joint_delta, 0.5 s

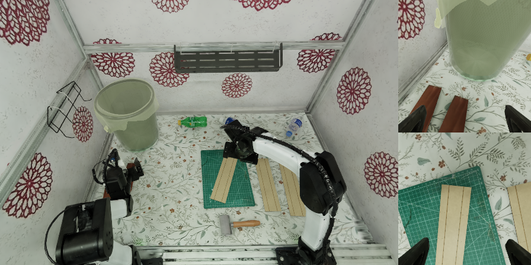R joints 29 110 86 -51 11 46, 387 -129 106, 35 -5 -94, -30 -95 -6, 94. L joints 8 88 21 48 -2 -5, 384 366 114, 93 17 -32, 20 -98 9, 94. Camera -104 68 878, 64 -3 -77, -7 -100 -2

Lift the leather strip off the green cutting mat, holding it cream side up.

R517614661326415565500
